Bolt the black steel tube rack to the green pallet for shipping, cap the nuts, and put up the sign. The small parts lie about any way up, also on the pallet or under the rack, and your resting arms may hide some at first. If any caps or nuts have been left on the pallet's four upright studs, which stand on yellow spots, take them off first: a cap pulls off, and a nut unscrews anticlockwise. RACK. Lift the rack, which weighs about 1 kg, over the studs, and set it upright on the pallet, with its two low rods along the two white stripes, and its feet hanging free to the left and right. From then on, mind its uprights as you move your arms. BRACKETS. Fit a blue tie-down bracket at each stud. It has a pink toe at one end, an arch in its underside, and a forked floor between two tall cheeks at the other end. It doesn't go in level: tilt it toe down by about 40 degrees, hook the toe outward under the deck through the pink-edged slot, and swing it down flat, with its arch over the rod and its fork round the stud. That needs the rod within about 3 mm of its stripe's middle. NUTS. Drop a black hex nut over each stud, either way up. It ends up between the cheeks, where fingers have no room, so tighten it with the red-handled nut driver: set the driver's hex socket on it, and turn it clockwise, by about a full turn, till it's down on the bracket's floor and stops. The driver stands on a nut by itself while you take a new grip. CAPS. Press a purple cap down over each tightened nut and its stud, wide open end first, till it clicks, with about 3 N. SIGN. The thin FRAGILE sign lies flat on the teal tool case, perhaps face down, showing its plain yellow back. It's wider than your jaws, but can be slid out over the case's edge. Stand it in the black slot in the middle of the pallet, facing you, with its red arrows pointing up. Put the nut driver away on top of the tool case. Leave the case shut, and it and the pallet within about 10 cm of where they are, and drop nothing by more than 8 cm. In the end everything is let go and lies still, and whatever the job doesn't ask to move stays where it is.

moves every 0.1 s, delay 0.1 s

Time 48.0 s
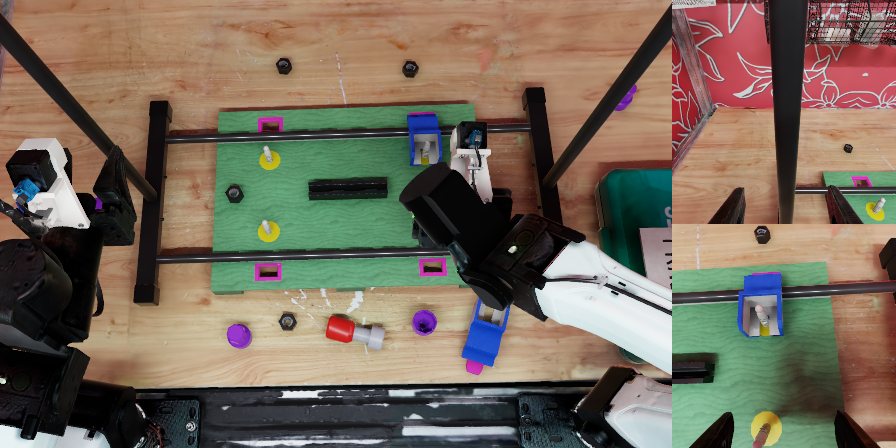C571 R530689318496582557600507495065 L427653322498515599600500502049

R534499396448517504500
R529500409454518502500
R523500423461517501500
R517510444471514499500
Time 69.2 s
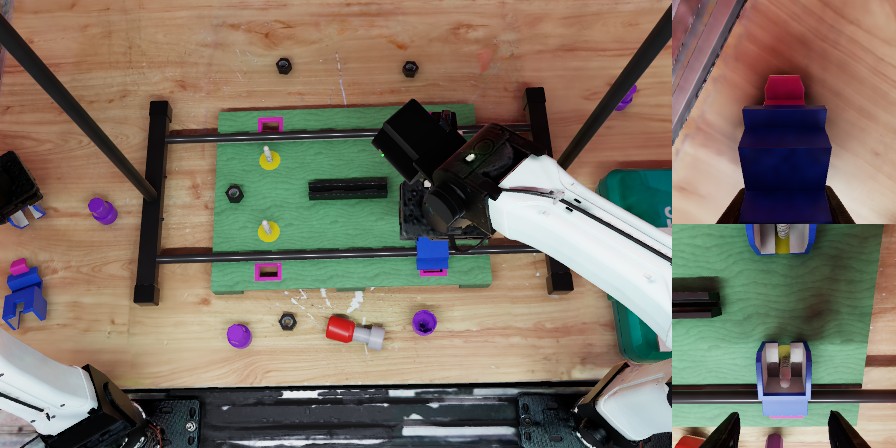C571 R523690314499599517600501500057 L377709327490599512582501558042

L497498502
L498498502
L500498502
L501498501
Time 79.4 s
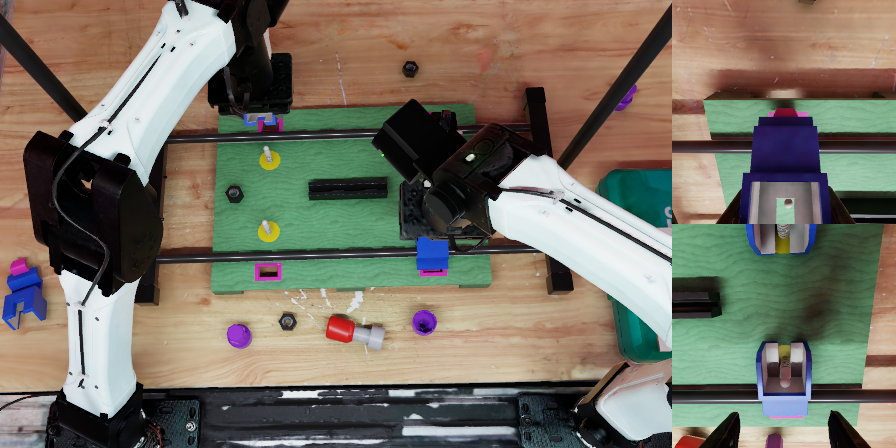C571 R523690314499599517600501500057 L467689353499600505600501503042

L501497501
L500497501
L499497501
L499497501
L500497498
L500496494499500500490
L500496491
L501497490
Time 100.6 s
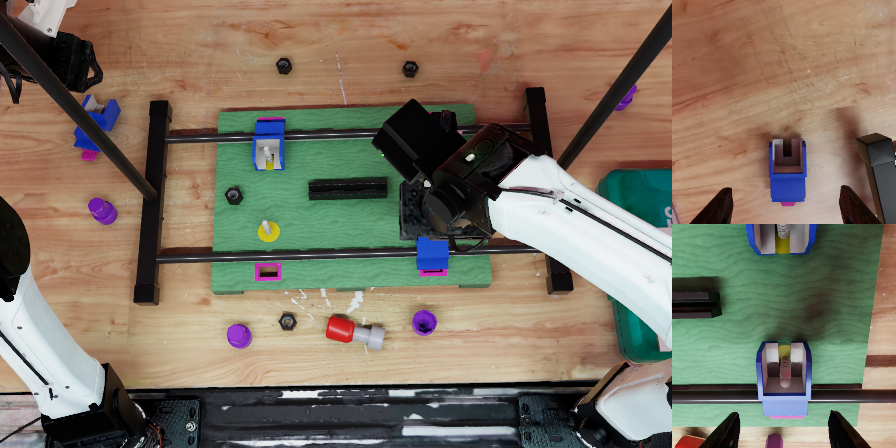C571 R523690314499599517600501500057 L401685368507594533597501477064

L500498500
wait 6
L500498501
L500498501
L500498501
L500498501
L500498501
L499495493502499500500
L499493485503499500500
L500491471503498502500
L498486465505497503500
L495495476499497503500
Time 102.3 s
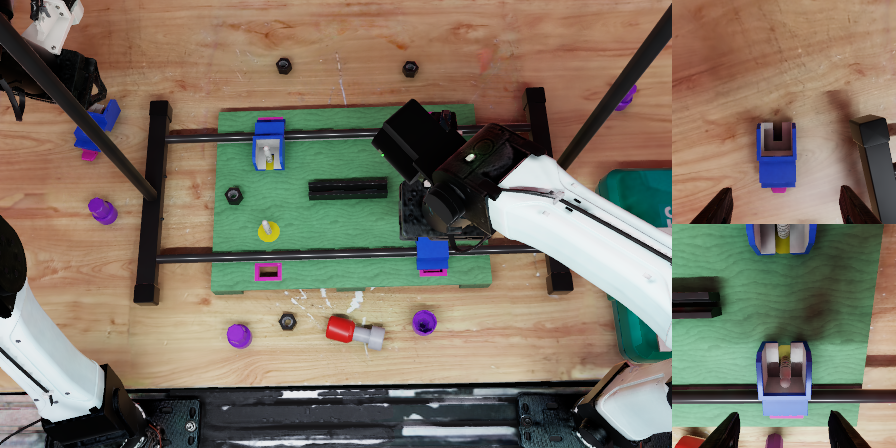C571 R523690314499599517600501500057 L403686361507595531597500477064

L491507491492497503500
L489524513488498503500
L489537523485499502500
L493541519488500501500
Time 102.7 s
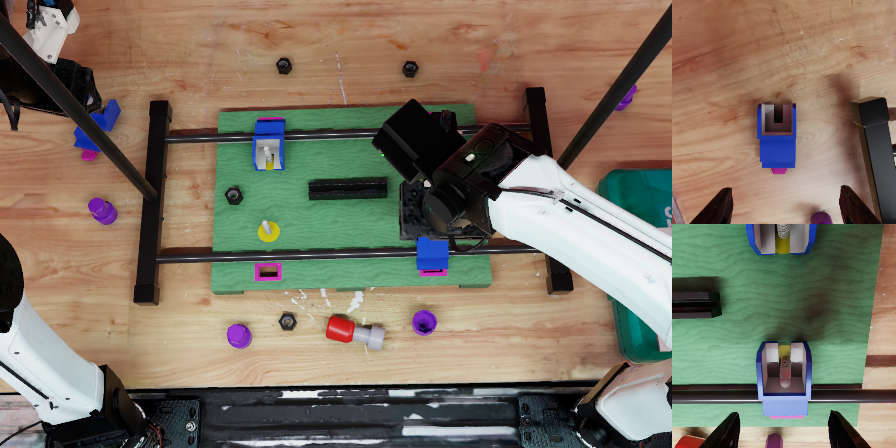C571 R523690314499599517600501500057 L401687359504596528597502478064

L497538509492500501500
L500522501496500501500
L500512501
L500509502
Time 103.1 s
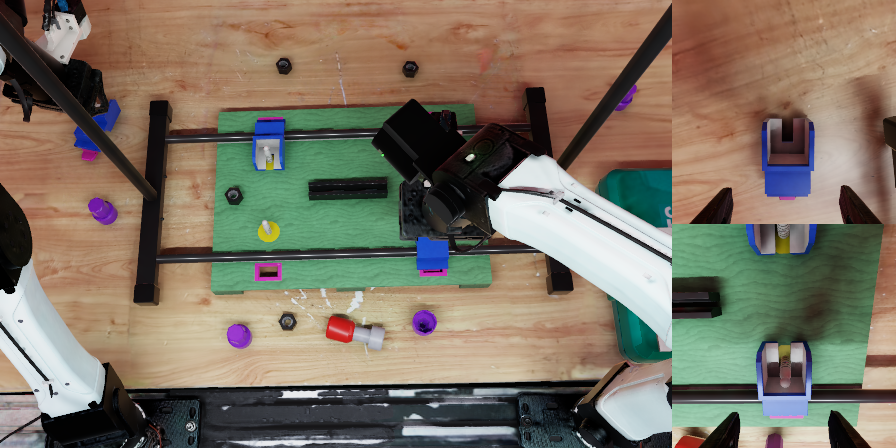C571 R523690314499599517600501500057 L400696362504598521598501478064

L500509501
L501509500
L501509500
L501509500
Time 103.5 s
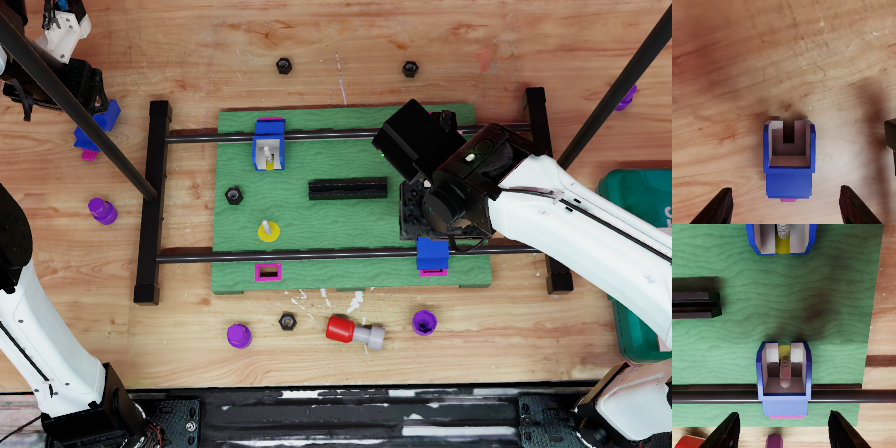C571 R523690314499599517600501500057 L400696363503598521598501478064

L500508499
L500506499
L500502500
hold
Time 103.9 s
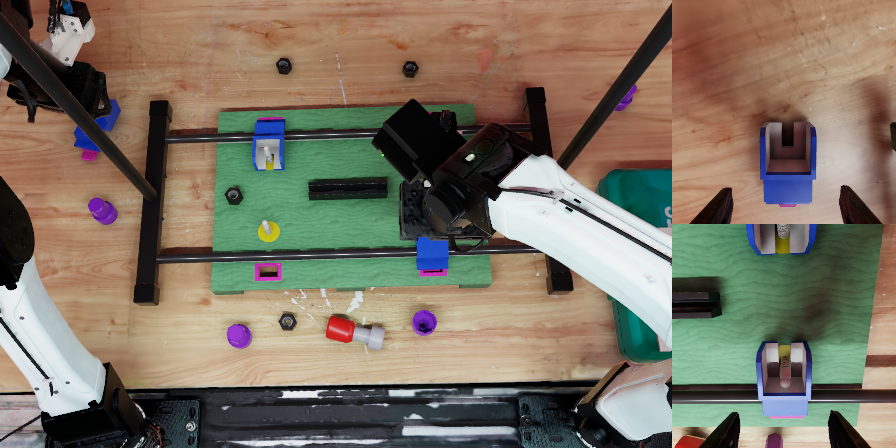C571 R523690314499599517600501500057 L400698362503598519597501478064

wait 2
L500507503
L501513505502500500500
L501521506
L502525505
L501523505501500500500
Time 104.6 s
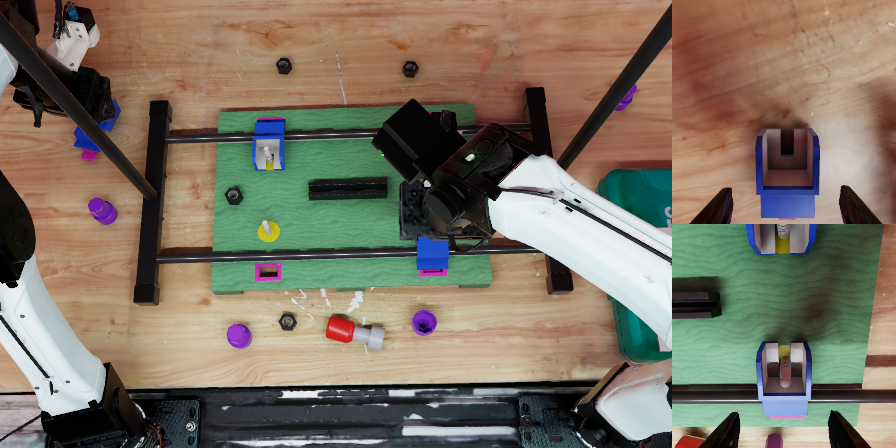C571 R523690314499599517600501500057 L400702363503598519597501478065

L501519505
L500510504
L500504504
L499500503501499500465
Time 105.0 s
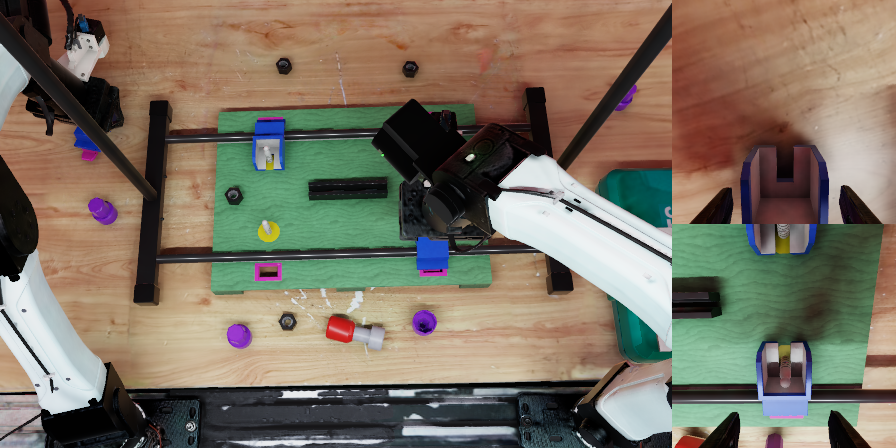C571 R523690314499599517600501500057 L401708364504598519597501477065

L500500502500499500465
L500500501500499500480
L500500501500499500489
L500500501500499500488
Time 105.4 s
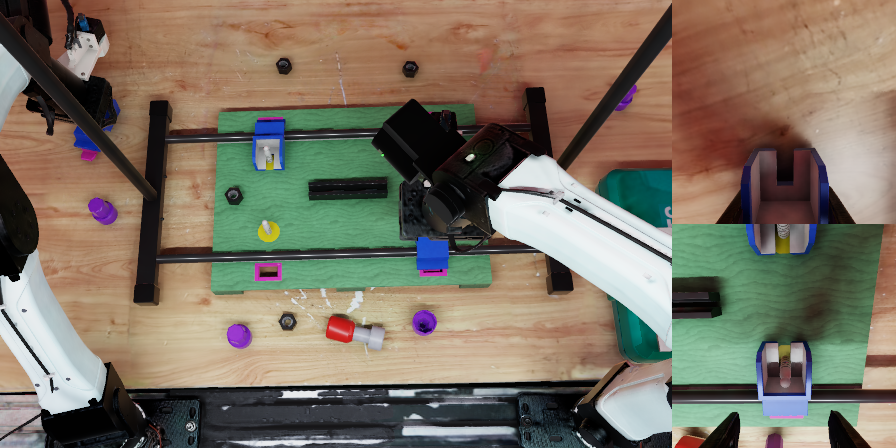C571 R523690314499599517600501500057 L401708364503598520597501477042

L500500501500499500488
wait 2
L500492499499500499490
L501483497
L500471493499497499490
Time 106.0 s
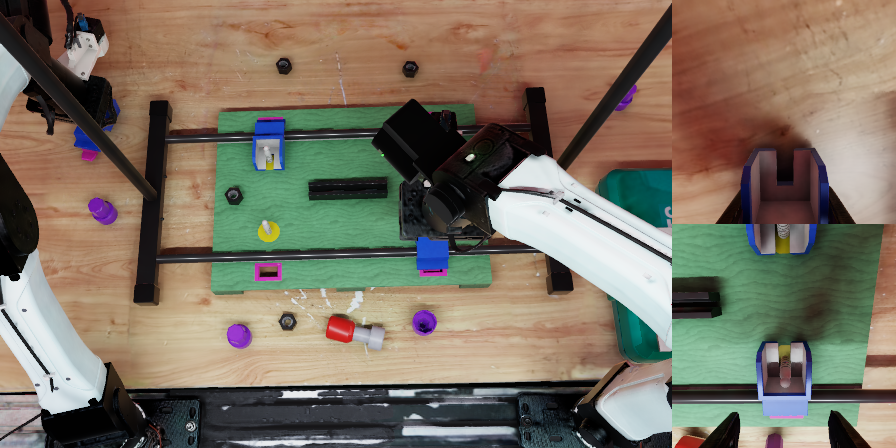C571 R523690314499599517600501500057 L401708364503598519598501478042

L500459489501495499490
L499453474503487498490
L497447460505480498490
L497446446508473498490
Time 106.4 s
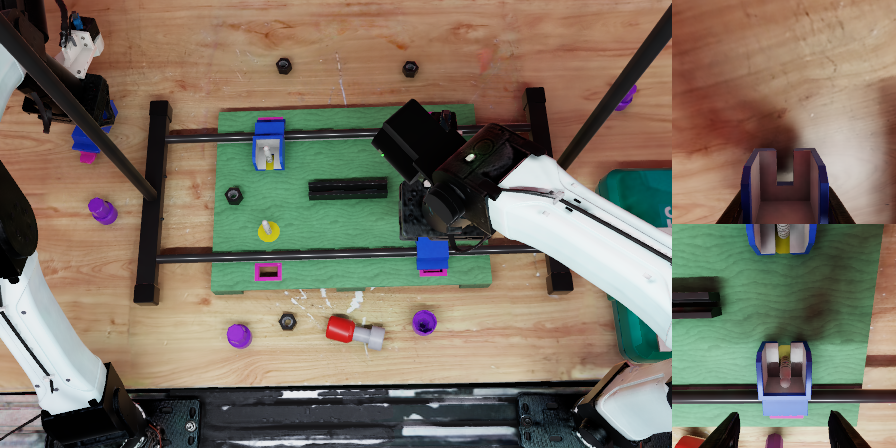C571 R523690314499599517600501500057 L401704360504599517599499485042

L494452441509469497490
L491460435512463497490
L491464433515460497490
L496466432519458501490
